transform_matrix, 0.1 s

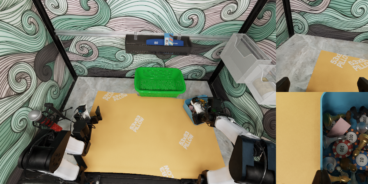R 368 -331 71, 53 12 -84, 34 -94 8, 3. L 358 317 120, 98 14 -11, 15 -99 8, 94. Camera -58 18 814, 63 2 -78, 4 -100 1
right matrix: 0.774 0.343 0.533 0.368 0.332 -0.936 0.120 -0.331 0.540 0.084 -0.838 0.071; gripper: 0.003
left matrix: 0.102 0.149 0.983 0.358 0.094 -0.986 0.140 0.317 0.990 0.078 -0.115 0.120; gripper: 0.094

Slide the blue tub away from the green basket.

right matrix: 0.804 0.340 0.488 0.356 0.336 -0.937 0.099 -0.333 0.491 0.085 -0.867 0.053; gripper: 0.000
left matrix: 0.102 0.149 0.984 0.358 0.094 -0.986 0.140 0.317 0.990 0.078 -0.115 0.120
